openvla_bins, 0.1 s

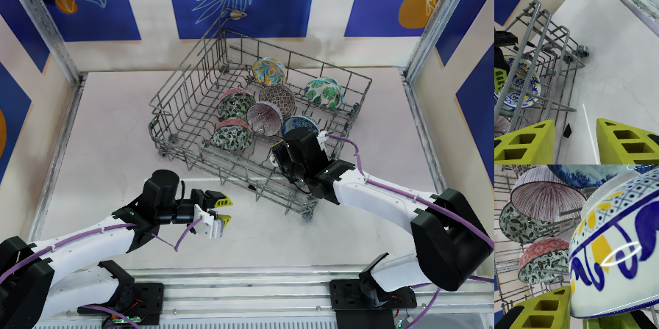R 84 -34 944, -32 -30 90, 43 80 42, 6. L -47 112 876, 89 4 45, -14 97 18, 28. Camera 938, -1 -52 -86

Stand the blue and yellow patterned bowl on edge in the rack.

127 130 131 127 131 123 0 128 128 128 128 128 128 78
